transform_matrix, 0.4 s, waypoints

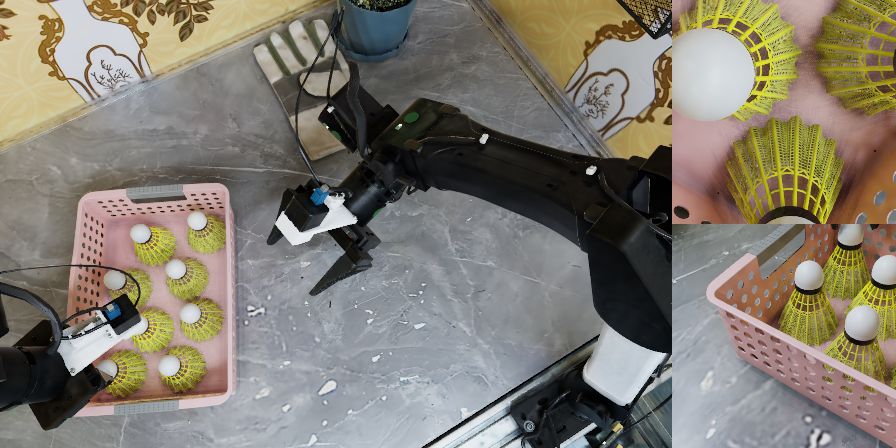R 322 -42 140, -19 89 -42, 98 19 -3, 81. L 334 239 87, 1 -19 -98, -98 -18 2, 38. Camera 159 -3 745, 28 -16 -95, -49 -87 0
right matrix: -0.051 0.981 -0.189 0.322 0.415 0.192 0.889 -0.042 0.909 -0.033 -0.416 0.140; gripper: 0.081
left matrix: 0.184 -0.983 0.011 0.334 -0.964 -0.183 -0.192 0.239 0.191 0.025 -0.981 0.087; gripper: 0.038

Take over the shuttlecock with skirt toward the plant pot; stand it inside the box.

right matrix: -0.054 0.979 -0.195 0.322 0.416 0.199 0.887 -0.042 0.908 -0.033 -0.418 0.139; gripper: 0.082
left matrix: 0.179 -0.984 0.016 0.317 -0.968 -0.179 -0.178 0.274 0.178 0.017 -0.984 0.150; gripper: 0.046
